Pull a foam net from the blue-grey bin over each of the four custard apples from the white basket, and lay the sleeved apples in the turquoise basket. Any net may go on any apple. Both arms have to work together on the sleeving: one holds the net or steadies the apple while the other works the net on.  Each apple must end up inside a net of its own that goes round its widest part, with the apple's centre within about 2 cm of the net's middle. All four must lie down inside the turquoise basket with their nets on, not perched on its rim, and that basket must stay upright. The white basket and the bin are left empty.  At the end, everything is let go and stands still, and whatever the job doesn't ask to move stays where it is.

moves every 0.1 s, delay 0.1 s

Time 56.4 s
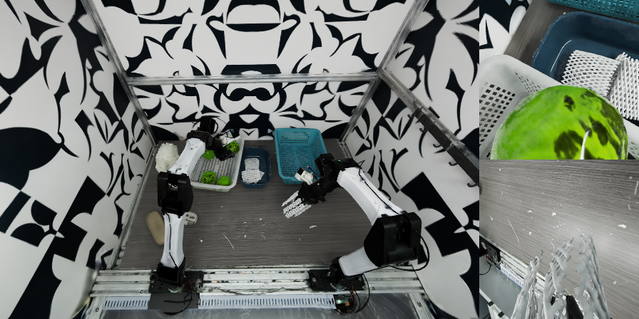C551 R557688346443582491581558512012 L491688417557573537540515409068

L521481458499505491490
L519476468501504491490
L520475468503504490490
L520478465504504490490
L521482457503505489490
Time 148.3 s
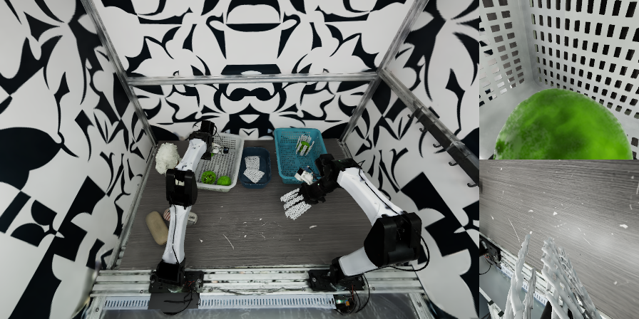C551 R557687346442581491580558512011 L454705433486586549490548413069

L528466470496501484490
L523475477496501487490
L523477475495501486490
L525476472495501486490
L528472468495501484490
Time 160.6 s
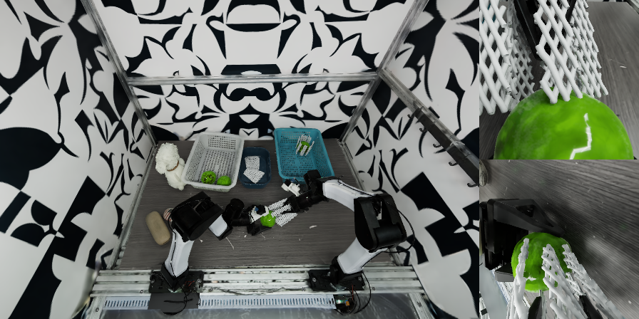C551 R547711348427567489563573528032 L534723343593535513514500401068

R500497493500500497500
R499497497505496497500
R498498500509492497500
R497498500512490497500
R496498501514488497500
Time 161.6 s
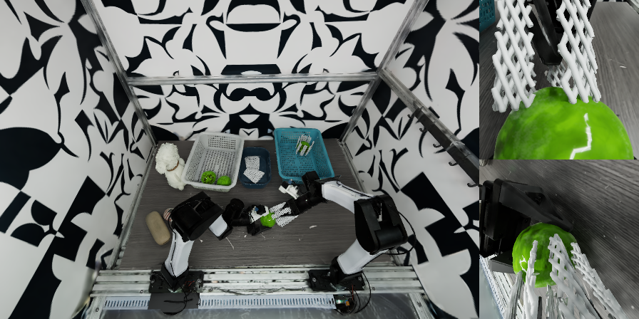C551 R545711345429569487557568547032 L534723343593535513514500401068

R499496508508496497500
R499496507507497497500
R499496507507498497500
R499496507507498497500
R499496507506499497500
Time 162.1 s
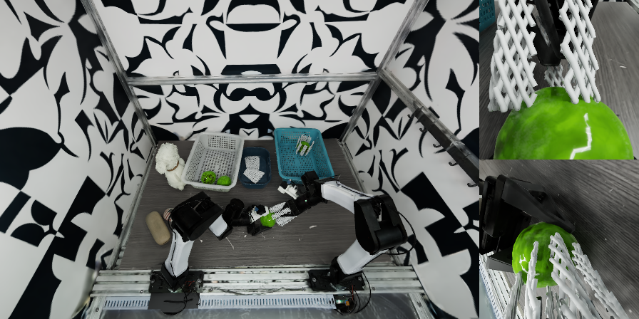C551 R545711346430570487556565551032 L534723343593535513514500401068

R500497506504499498500
R500498504
R501499502
hold
hold
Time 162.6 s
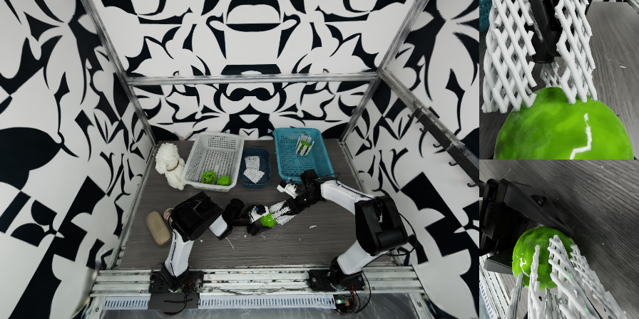C551 R545710347431572488557563553032 L534723343593535513514500401068

R502497501499502499516
R503495501498503498516
R501492501495507496509
R500491500491511494500
R499492497489512493500
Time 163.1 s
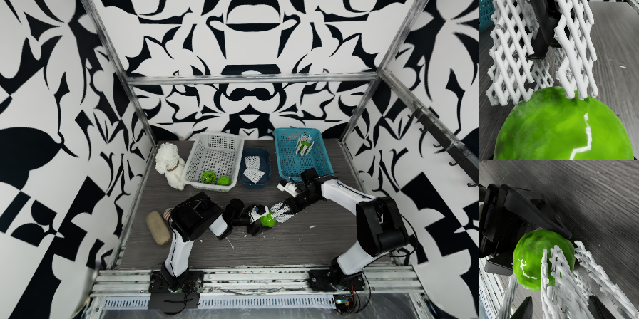C551 R545708348434574491561561550047 L534723343593535513514500401068

R498493496488513494500
R499496496490510496500
R500498496492507498500
R500499497494505499500
R500499498496503500500
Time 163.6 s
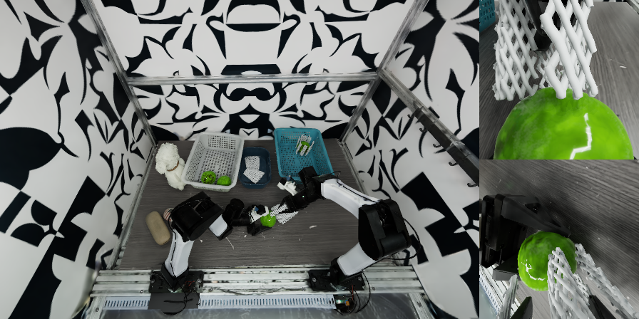C551 R545707348436576491568561540047 L534723343593535513514500401068

R500499498496503500500
R500499498497502500500
R500499498
hold
hold
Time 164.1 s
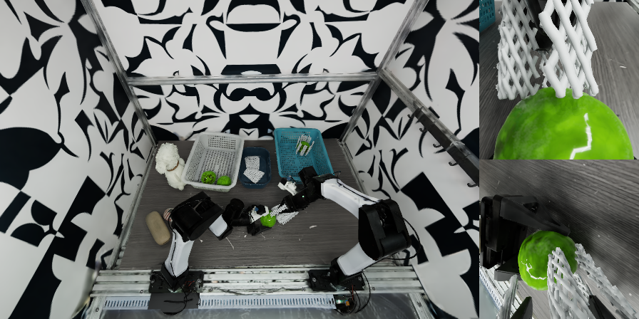C551 R545707347436576490569562537047 L534723343593535513514500401068

hold
hold
hold
R507489501
R516480502
R520475503500503496500
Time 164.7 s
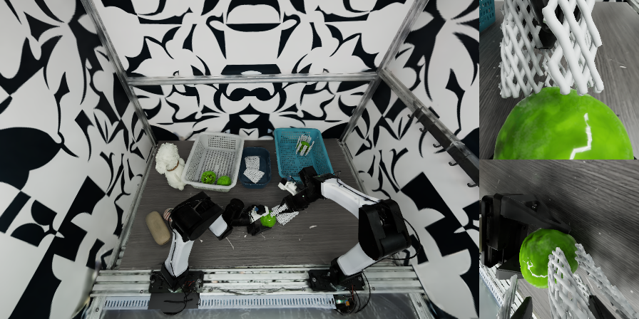C551 R546705347437577490569562537047 L534723343593535513514500401068

R523476501499505491500
R516488496496508485500 L489489499
R512499494494510481500 L479478497
R509507494494509484500 L480479496
R507508496495509485500 L484466499501499501490
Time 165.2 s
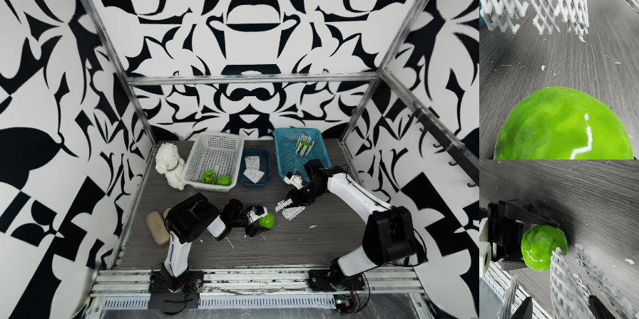C551 R550698347447585493580552529047 L528723340591541512515495401068

R508507500496511484500 L491451503503499499490
R506505501498510485500 L492444504505498499490
R505505502498510485500 L496434509507497498490
R506506502498511485500 L499433511507495500490
R506505502498511485500 L502429513507494501490
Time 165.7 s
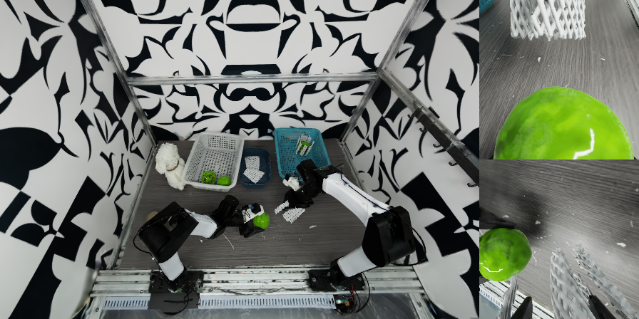C551 R550699347459591494589541521047 L524714338586549512519491402068

R506506502498509488500 L505436514509496499490
R507506502498506491500 L500438519509495500490
R507507503498504493500 L495441522507495503490
R506507503499502495500 L492433527507493504490
R504507503499502496500 L488435536509494502490
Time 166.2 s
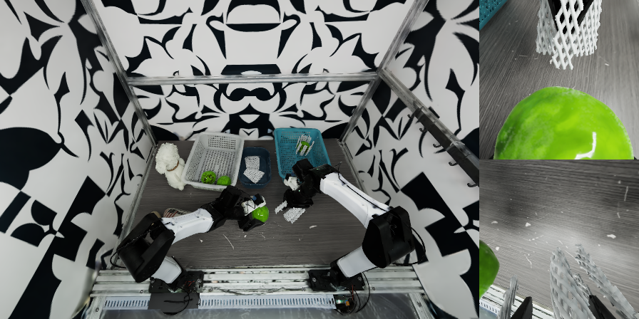C551 R551698347466594496593534514047 L522701342579560515526491404068

R504508502499501497500 L480447543509493502490
R503507502 L475462546508494503490
R502505501 L483469536509496501490
R501503500 L486470536509498501490
L485468540510498500490
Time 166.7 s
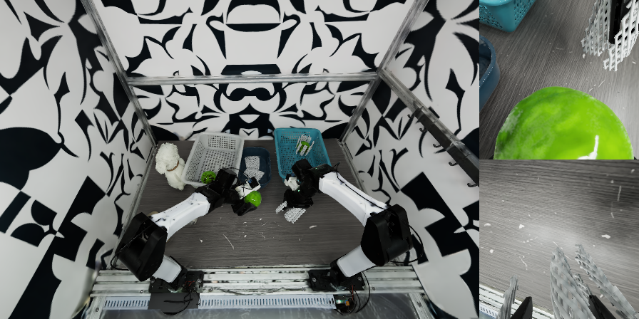C551 R552700347469595495594532513047 L513697353569570520535491407068

L482464550511497500490
L487463543513498498490
L488464541512498499490
L486466542512498501490
L482465551512497502490
